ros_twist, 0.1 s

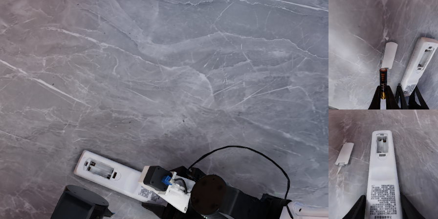R 247 -18 16, 51 63 -59, 76 -65 -4, 48. L 212 111 70, 24 -13 -96, 84 -46 28, 9. Camera 150 -3 768, 30 -10 -95, -32 -95 0

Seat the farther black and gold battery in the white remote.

right_twist: {linear: {x: 0.000, y: 0.000, z: 0.000}, angular: {x: 0.00, y: 0.00, z: 0.00}}
right_gripper: {position: 0.004}
left_twist: {linear: {x: 0.098, y: -0.062, z: 0.016}, angular: {x: -0.33, y: -0.19, z: -0.02}}
left_gripper: {position: 0.000}
